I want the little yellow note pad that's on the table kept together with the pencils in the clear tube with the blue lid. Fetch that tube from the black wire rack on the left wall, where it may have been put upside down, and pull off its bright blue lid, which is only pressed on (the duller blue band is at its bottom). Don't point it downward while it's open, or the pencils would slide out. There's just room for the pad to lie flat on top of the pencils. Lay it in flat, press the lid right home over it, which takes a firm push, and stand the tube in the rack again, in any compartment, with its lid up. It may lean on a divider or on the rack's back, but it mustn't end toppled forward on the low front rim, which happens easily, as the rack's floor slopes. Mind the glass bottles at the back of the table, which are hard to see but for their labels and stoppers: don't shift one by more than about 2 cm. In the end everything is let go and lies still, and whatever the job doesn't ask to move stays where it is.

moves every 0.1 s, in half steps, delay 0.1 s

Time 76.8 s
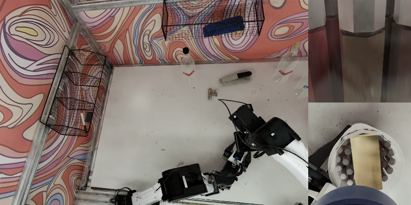C562 R542707301505597525600494503062 L549746317549503587587505451060

R510480490507498505490 L470620496489496547490
R506482491507498505490 L470620496489496547490
R502482492507498505490 L470620498489496547490
R503482495507498505490 L470620498489496547490
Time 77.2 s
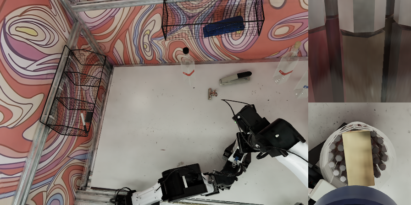C562 R544707301504597525600494504062 L549746317549503587587505451060

R501480494507500505490 L470620496489496547490
R501480494507500505490 L471620494489496547490
R503482495505500505490 L470620496489496547490
R501488496 L470620496489496547490
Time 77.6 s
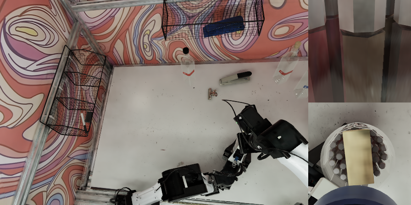C562 R544705300503596527600496504062 L549746317549503587587505451060

R500494500 L470620498489496547490
L470620496489496547490
L470620496489496547490
R499512526 L470620496489496547490
R498524549 L470620496489496547490
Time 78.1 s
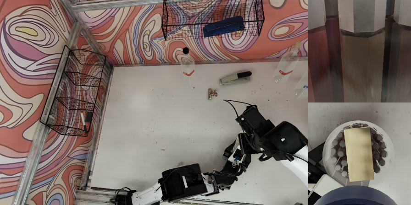C562 R544704300502596528600497504062 L549746317549503587587505451060

R497524548 L470620496489496547490
R492534551 L470620496489496547490
R489534547 L470620496489496547490
R493532537 L470620496489496547490
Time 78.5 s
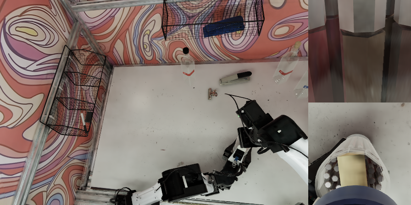C562 R545707305502596528600497503062 L549746317549503587587505451060

R493540525 L470620496489496547490
R493544513 L470620498489496547490
R496538507 L470620498489496547490
R496534507 L470620496489496547490
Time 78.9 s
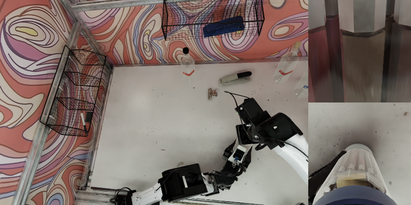C562 R544711309502596528600497504062 L549746317549503587587505451060

R496528507 L471620494489496547490
R497528505 L470620496489496547490
R499526504 L470620496489496547490
R500526502 L470620498489496547490
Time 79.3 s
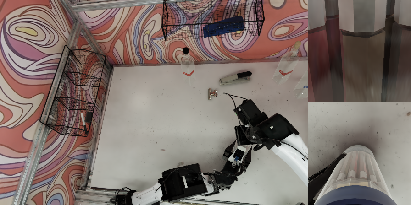C562 R544715310502596528600497504062 L549746317549503587587505451060

R502526500 L470620496489496547490
R502518502 L470620496489496547490
R502508502 L470620496489496547490
L470620496489496547490
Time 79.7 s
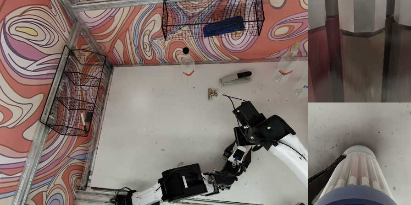C562 R544718310502596527600497504062 L549746317549503587587505451060

R502502500 L470620496489496547490
L470620496489496547490
L470620496489496547490
R502504500 L470620496489496547490
L470620496489496547490
L470620498489496547490
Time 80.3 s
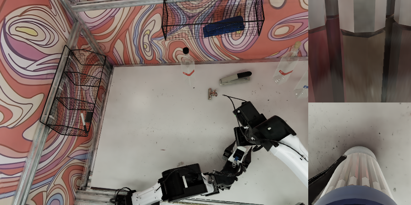C562 R544718310501596528600497504062 L549746317549503587587505451060

L470620498491496547490
L470620496491496547490
L470620496489496547490
R506520491493500496490 L470620496489496547490
R508540479485500493490 L470620496489496547490
R509542477484500491490 L470620496491496547490
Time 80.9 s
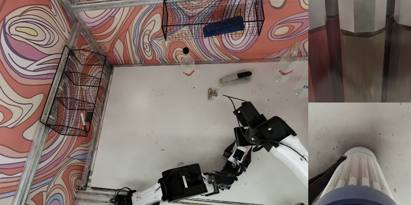C562 R544719310501596528600498504062 L549746317549503587587504451060

R511546474480500490490 L470620496491496547490
R512548470476500489490 L470620496489496547490
R513552468474500487490 L470620496489496547490
R515556464470500486490 L470620498491496547490
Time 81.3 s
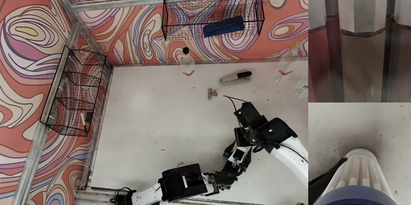C562 R544719310500596529600498504062 L549746317549503587587504451060

R516558462468500486490 L470620496491496547490
R516562460468500486490 L470620496489496547490
R516566458464500485490 L470620496489496547490
R519568455463500482490 L470620498491496547490
R520564453463500482490 L470620496489496547490
R520568449461500482490 L470620496489496547490
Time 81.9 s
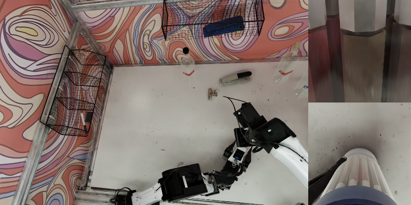C562 R544720310501596529600498504063 L549746317549503587587505451060

R521572445459500482490 L470618496489496547490
R521570445459500482490 L470620496489496547490
R521570447459500482490 L470620496489496547490
R516550460468500486490 L470620496489496547490
R509530475480500490490 L470620498489496547490
R504512489489500494490 L470620498489496547490
R500492502500500500490 L470620496489496547490
R500492502 L470618496489496547490
R500494500 L470620496489496547490
R500494500 L470620496489496547490
R500494500 L470620496489496547490
R500494500 L470620496489496547490
R500494500 L470620496489496547490
R500494500 L470620496489496547490
R500496500 L470620496489496547490
R500496500 L470620496489496547490
R500496500 L470620496489496547490
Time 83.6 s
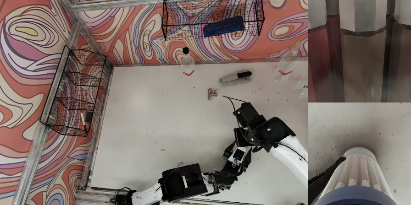C562 R544720310501596528600497504063 L549746317549503587587505451060

R500496500 L470620496489496547490
R500496500 L470620498489496547490
R500496500 L470620498489496547490
R500498500 L470620496489496547490
R500500500 L470620496489496547490
R500500500500500500524 L470620496489496547490
R500500500500500500524 L470620496489496547490
R500500500500500500517 L470620496489496547490
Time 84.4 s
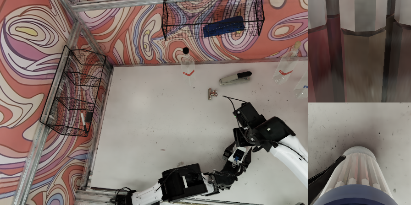C562 R544720310502596527600497504068 L549746317549503587587505451060

R502508498 L470620496489496547490
R503510496 L470620496489496547490
R502510498 L470620496489496547490
R500482498 L470620496489496547490
R501454496 L470620496489496547490
